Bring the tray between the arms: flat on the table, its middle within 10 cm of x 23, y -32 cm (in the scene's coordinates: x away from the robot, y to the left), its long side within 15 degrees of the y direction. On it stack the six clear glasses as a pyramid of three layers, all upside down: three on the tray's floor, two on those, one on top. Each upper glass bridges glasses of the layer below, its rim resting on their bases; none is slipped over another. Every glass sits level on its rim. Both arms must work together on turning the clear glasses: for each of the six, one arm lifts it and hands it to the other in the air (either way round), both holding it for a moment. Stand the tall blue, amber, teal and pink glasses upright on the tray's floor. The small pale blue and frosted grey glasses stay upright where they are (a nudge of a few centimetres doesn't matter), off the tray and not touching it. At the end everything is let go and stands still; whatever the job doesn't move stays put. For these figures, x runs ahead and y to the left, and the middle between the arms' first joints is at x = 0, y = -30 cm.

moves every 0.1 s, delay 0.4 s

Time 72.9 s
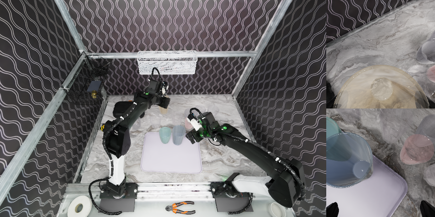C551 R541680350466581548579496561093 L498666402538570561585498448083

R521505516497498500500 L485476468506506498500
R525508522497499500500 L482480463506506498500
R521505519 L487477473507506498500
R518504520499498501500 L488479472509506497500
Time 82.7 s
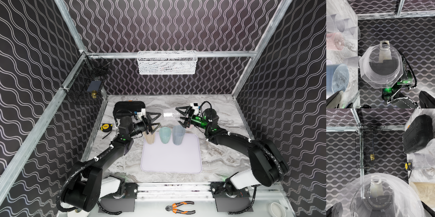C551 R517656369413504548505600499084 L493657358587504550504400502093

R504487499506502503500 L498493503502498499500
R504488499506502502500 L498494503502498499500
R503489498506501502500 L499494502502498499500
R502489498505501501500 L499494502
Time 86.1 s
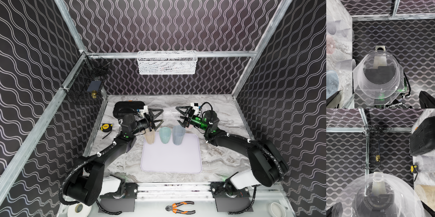C551 R516653368414498550500600504084 L498653362586501551500400502093

L507500510
L507499510
L508499510
L506499509
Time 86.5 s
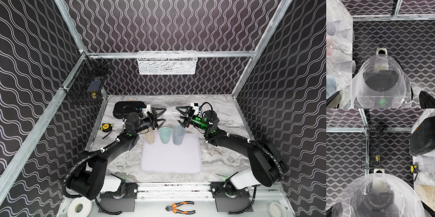C551 R516654368414498550500600504084 L501653364586502551500400502093

L504500508
L502501507
L501501506501499500495
L501501506501499500495
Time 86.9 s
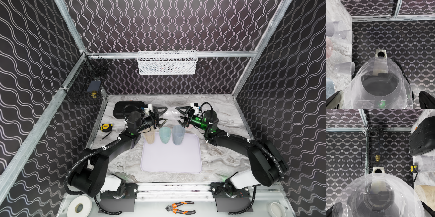C551 R516654368414498550500600504084 L503653365586501551500400502093

L501501505501499500492
L501500504501499500492
L500499503501499500492
L500499501501500500492
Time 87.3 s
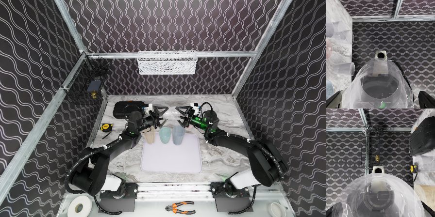C551 R516654368414498550500600504084 L503653366586501552500400502090

L500500501500500500492
L500501500500500500492
L500500499500500500492
L500499499501500500492
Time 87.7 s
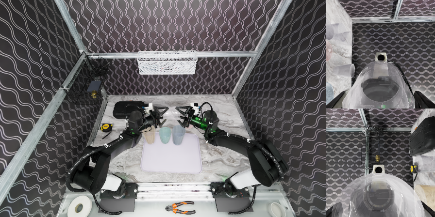C551 R516654368414498550500600504084 L503653367585501552500400502078

L500499499501500500492
L500499499501500500495
L500499499501500500495
L500499499500500500506
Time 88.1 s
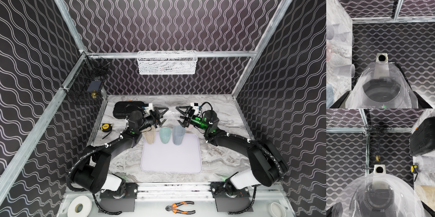C551 R516653368414498550500600504084 L504654367585501553500400502070

hold
hold
hold
R500500499500500500514
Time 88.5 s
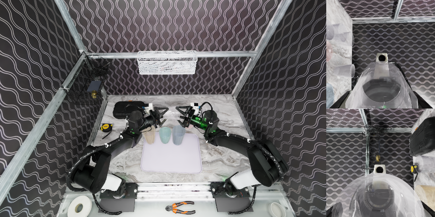C551 R516653368414498550500600504084 L504654367585501553500400502070

R500501499500500500510
R500500500500500500507
R501500500
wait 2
R512502490499499500500 L493499496
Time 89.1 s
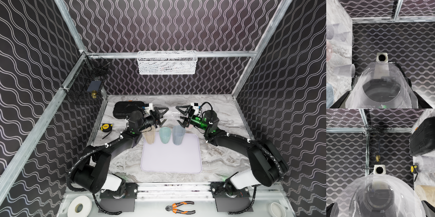C551 R516653368414498550500600504093 L504654367585501552500400502070

R524503481499497499500 L487500492500501500500
R524503479499497499500 L488502491
R528508481501495493500 L492505483502505507500
R528516484502493486500 L499509475505508514500
R531525487504492479500 L506514464506510521500
R533529489506491475500 L511517459507511524500
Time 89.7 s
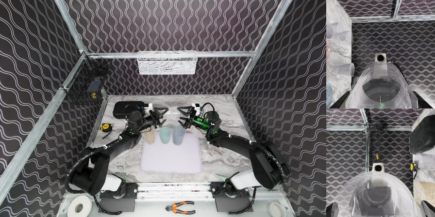C551 R520653366413498549500600505093 L503652366585501552500400501070

R529530493506490474500 L517522456507511526500
R528528497507489474500 L519523458507510526500
R519521495506490480500 L512521473505506520500
R519525497505491480500 L511522476505504520500
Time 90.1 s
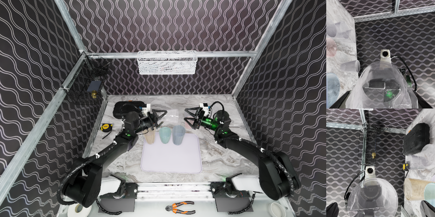C551 R531654364412505548511599510093 L501651359587506549511401493070

R521530500504491479500 L513522475506504521500
R518526501503493482500 L512517479506503517500
R522525504505493481500 L514517477508504518500
R524526505506492480500 L514520478509503520500
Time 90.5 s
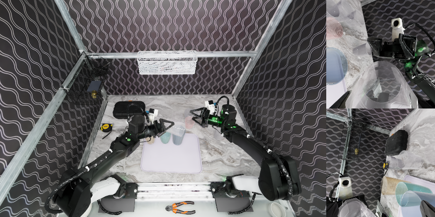C551 R540658366413521545532593520093 L508655345589521539530406482070

R520522504504493483500 L510517485507502517500
R525524507505494481500 L512522485508503518500
R527525508505493479500 L512529489509502520500
R522521506504494483500 L510527493507501517500
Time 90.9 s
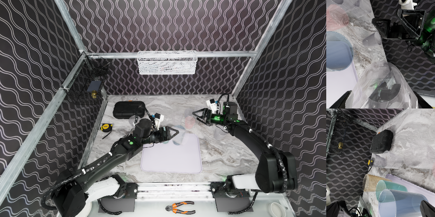C551 R547665370417535542549582528093 L514661335586536536547416473070

R526522509504495481500 L512531492507503518500
R527524508504494479500 L512532495509502519500
R523519508503495483500 L511525497508502516500
R527520510503495481500 L512528495508503518500
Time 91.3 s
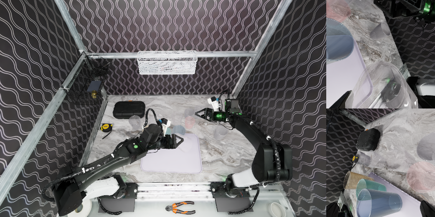C551 R553669375421545542560572536093 L519666328582545534556425464070

R530522510503494480500 L511529497509503519500
R525518509502495483500 L509525500508502516500
R529519510502494482500 L509528498508503518500
R531520510502494480500 L508529499508503520500
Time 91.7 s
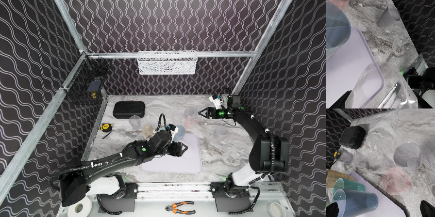C551 R561674380429556544571556543093 L523675324575557533566440455070

R527517509501494483500 L508524501507502517500
R530519511501494482500 L507525499507503519500
R531519511500493481500 L504525500507503520500
R529518510499494482500 L504523501506502519500
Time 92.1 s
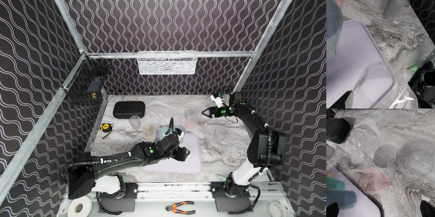C551 R569677386437564545577541549093 L527681322568565535571453448070

R531519511498493482500 L504523500506503520500
R529520509497493482500 L501523501505503521500
R528519510497493483500 L500521501505503520500
R520517502496495488500 L497518501503501516500
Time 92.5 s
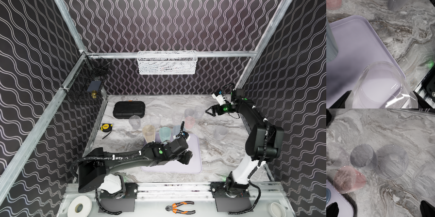C551 R578680393448571547581524554093 L531687321559572537575468442070

R516516499495495490500 L494518501502501515500
R514516498495496492500 L494517501501500514500
R513515500495496493500 L496516501501500513500
R512516498494497495500 L496516500501500512500
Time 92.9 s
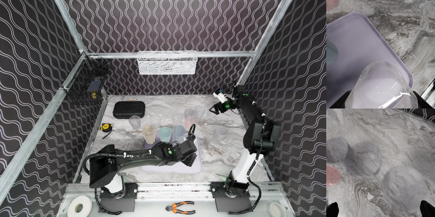C551 R586683400458578547580508559093 L534691321550578538575483437070

R510514497494498496500 L495515500501500511500
R508513496494498496500 L495514500501500510500
R507513496494498497500 L495514500501500510500
R507513496494498497500 L496514500501500509500
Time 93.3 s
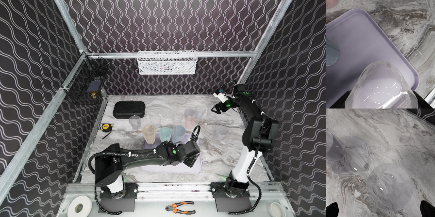C551 R591685402463581546579500562093 L535692321544581539576490435070

R507513496494498497500 L496514501500500509500
R506512494494499498500 L495513501500499508500
R503510492494499499500 L494512501500499507500
R501509491494499500500 L494511501500499507500
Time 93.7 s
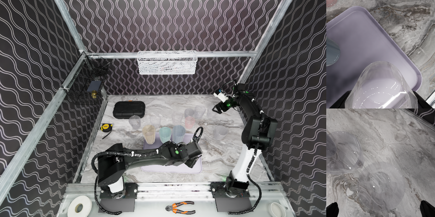C551 R593687404466582546578497563093 L535693320541582539575494434070

R500509491494499501500 L494511501500499506500
R500509492495500501500 L494511501500499506500
R500510491494500501500 L495510501500499505500
R500509492495500501500 L496506500500499504500
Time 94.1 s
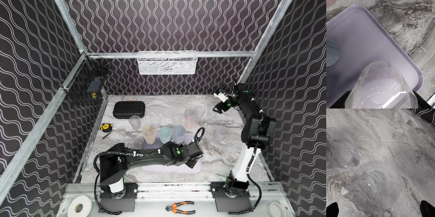C551 R594688405468583545577495564093 L535694320539583539575496434070

R500507494496500501500 L498502500
R500504496
hold
hold
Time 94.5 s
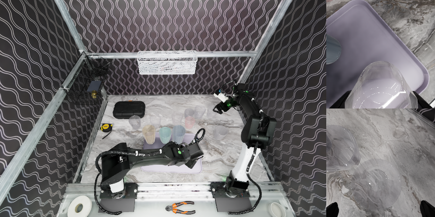C551 R595689404468584543577496564093 L534697320535585539575499434070

hold
hold
R497514501 L501506500
R495529502 L501513500
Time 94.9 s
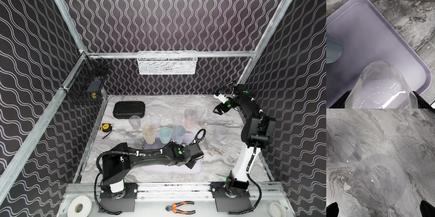C551 R595690403468585541577498564093 L534697320534585540575501434070

R495530503 L501514500
R492529511 L500519500
R490525520 L498523499
R486521523 L497523499
R482518522 L497521499
R487509517 L499514499
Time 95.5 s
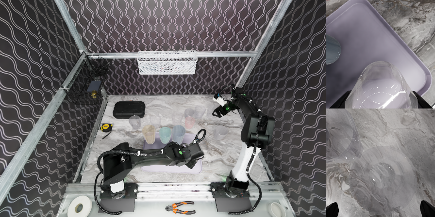C551 R595698402467586539577500564093 L535698321535585540575500434070

R493498514503501500500 L499509500
R498493511504502500495 L498507499500500499517
R498493510503502500495 L497508499499500500517
R498494508503501500492 L496508499499500500511
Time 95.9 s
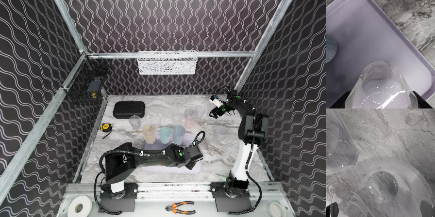C551 R591706406467586538576500565093 L534703320534585540575501434070

R498495507502501500492 L495509498
R498496506502501500492 L495508498
R497497504501501500492 L497505499
R497498504501500500495
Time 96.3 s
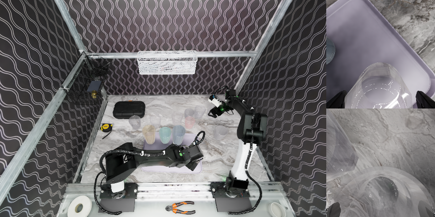C551 R590706408467586539576500565088 L535703321535584540575500434086

R498498503501500500495
R503482498500503504506 L490489492499499502500
R507467492499505507500 L479477485498499505500
R509452481498508512500 L473466485496497501500
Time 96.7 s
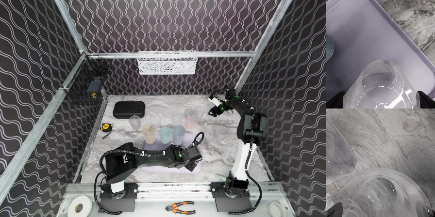C551 R590705409468586540577499564083 L534705320535585540575500434086

R508440471498509516500 L473456487496495495500
R505434461498510520500 L476457495495493487500
R498432457499510523500 L477464498493493483500
R484442455499509526500 L480471504491493481508
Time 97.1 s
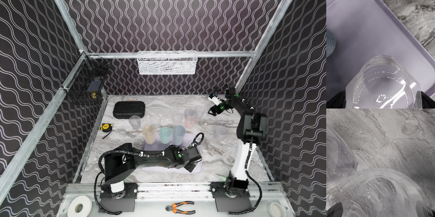C551 R590702409466585540578501562083 L532703318532586539575501434086

R473454454497509528500 L486470509491493477508
R464463460496509528500 L493469512492495475500
R460466468497509528500 L497469512493496474500
R466470479500507523500 L501474509494498478500
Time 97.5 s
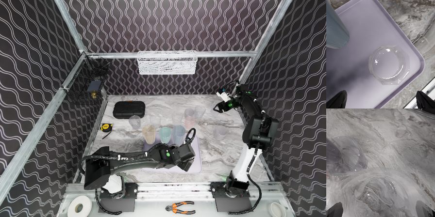C551 R593682400457578546584515552083 L523689317542582538579487440089

R462470485502506522500 L503473510495499478500
R459469488503507522500 L502472512495499477500
R463472490503506520500 L501473512496499479500
R460470492503506521500 L500471512496499479500
